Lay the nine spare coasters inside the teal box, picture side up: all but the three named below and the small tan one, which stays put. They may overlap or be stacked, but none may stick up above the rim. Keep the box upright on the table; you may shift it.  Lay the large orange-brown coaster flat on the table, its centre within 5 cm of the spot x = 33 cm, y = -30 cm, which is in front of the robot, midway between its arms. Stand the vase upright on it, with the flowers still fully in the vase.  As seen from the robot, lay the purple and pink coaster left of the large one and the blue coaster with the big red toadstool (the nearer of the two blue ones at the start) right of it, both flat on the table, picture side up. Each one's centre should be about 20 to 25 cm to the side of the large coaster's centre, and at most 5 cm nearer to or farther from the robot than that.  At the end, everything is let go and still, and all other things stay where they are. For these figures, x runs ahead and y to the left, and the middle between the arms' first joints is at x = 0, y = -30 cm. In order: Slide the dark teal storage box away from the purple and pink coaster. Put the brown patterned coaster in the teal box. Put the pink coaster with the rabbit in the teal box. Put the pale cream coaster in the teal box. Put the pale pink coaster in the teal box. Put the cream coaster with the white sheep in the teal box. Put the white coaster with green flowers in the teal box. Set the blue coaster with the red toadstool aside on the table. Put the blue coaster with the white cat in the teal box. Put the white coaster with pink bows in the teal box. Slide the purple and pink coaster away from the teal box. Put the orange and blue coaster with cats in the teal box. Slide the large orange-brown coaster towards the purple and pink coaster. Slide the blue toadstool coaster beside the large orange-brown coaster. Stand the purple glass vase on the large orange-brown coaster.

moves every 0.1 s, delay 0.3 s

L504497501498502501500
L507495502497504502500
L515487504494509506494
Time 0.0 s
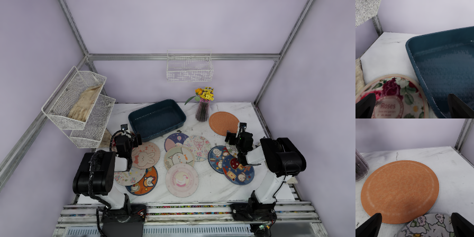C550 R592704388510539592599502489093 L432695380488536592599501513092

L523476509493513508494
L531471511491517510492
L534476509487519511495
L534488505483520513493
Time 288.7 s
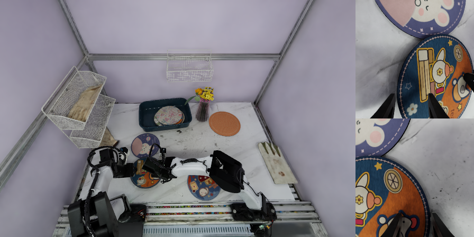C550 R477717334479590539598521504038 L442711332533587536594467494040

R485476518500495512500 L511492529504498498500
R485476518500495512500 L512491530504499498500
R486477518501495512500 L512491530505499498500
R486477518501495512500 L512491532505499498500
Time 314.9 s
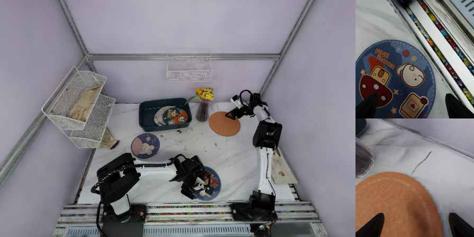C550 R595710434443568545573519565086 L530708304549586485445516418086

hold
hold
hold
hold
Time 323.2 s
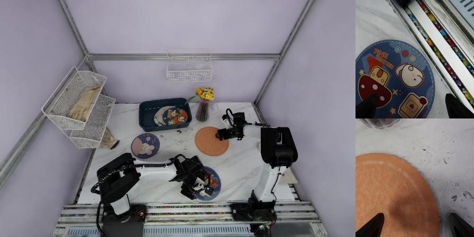C550 R574716391471585543593515533087 L530709304549586484445516418086

R476515485495498501500
R470514481494498501500
R467514478494499501500
R465513476493500502500
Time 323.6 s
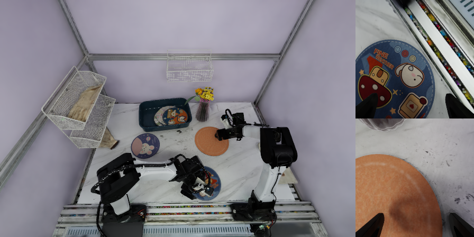C550 R571717391471585544593514534087 L530709304549586484445516418086

R466512476493501502500
R467511476493502501500
R469511477493502501500
R470510478493502501500
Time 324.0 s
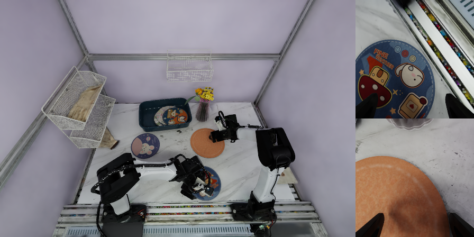C550 R560717388469584544592514536087 L530709304549586484445516418086

R481510483494502501500
R490509487494502500500
R501506491495502500500
R507503494495502500500
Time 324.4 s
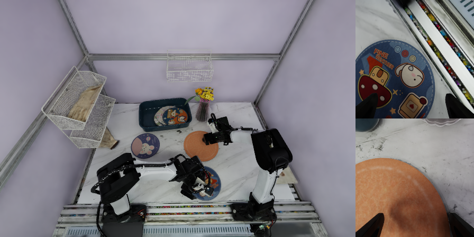C550 R550716383469585543592515536087 L530709304549586484445516418086

R510495495495501499500
R511487496495500499500
R509481498497500500500
R505476502
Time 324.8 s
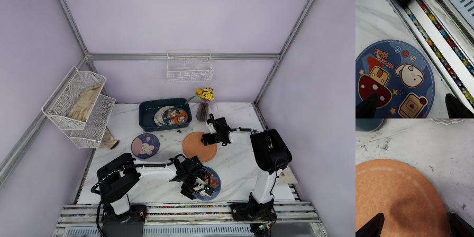C550 R550716383469585542592516535087 L530709304549586484445516418086

R501481502
R500489502
R500495501
R500497502
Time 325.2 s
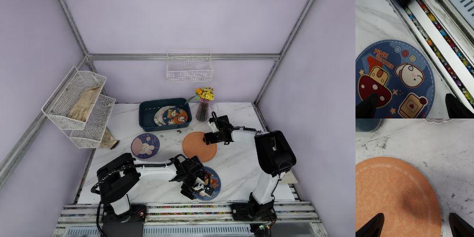C550 R552711381470586541593516533087 L530709304549586484445516418086

R500496503
R500496504
R500497504
R500499502
